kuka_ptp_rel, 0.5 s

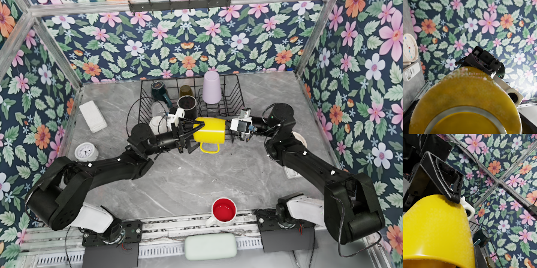R joints 14 66 31 40 -59 -35, 264 -87 289, 29 96 3, 73 -24 64, 7. L joints -39 84 33 58 41 -92, 238 -29 259, 17 -98 8, -7 7 100, 94. Camera -162 -8 885, 53 -3 -85, -8 -100 -2

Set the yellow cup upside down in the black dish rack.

R: GRIP(0.0)
L: PTP_REL {A1 -0.05, A2 0.10, A3 -0.03, A4 -0.10, A5 -0.01, A6 0.21}
L: GRIP(90.2)
